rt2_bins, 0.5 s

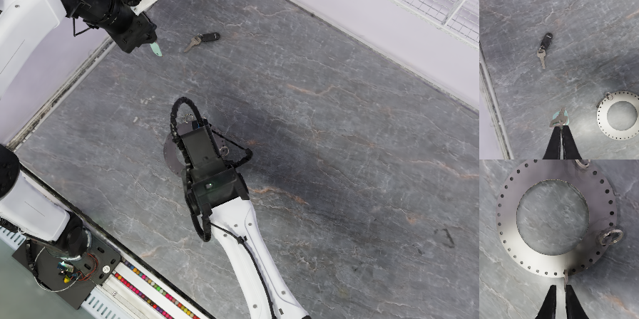R 265 163 36, 14 33 -93, 74 -66 -12, 11. L 400 384 185, 38 -12 -92, -26 -97 1, 1. Camera 169 7 769, 22 16 -96, 58 -81 0

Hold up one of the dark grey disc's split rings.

0 128 128 128 128 128 128 224 128 128 128 128 128 128 255
